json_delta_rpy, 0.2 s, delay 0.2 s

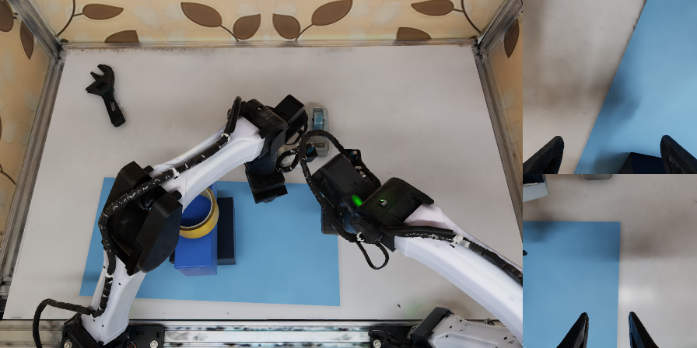R 227 -143 121, 30 4 -95, -2 -100 -5, 34. L 329 11 52, 1 2 -100, -95 -32 -2, 85. Camera -2 -1 857, 40 1 -92, 0 -100 -1

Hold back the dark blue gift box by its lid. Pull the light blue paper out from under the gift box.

{"right": {"position": {"x": 0.8, "y": 0.4, "z": 0.2}, "rotation": {"roll": 0.1, "pitch": -0.2, "yaw": 0.1}}, "left": {"position": {"x": -19.5, "y": 3.3, "z": 2.3}, "rotation": {"roll": 2.4, "pitch": 2.8, "yaw": -3.1}, "grip": 0.90}}
